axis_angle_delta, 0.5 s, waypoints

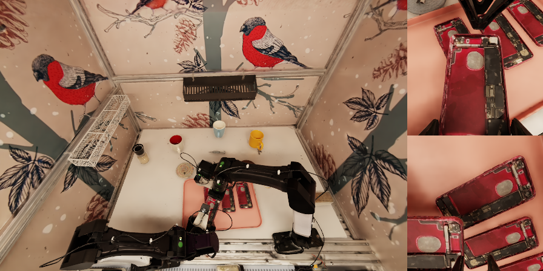R 210 15 94, 4 8 -100, 86 -50 -1, 21. L 103 84 80, 62 -35 -70, -50 -87 0, 66. Camera -104 80 863, 67 -4 -74, -11 -99 -4

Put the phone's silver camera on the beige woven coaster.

right position: -2.5 0.3 0.0; rotation: -0.94 0.09 -0.32 1.7; gripper: 2.2
left gripper: 2.5
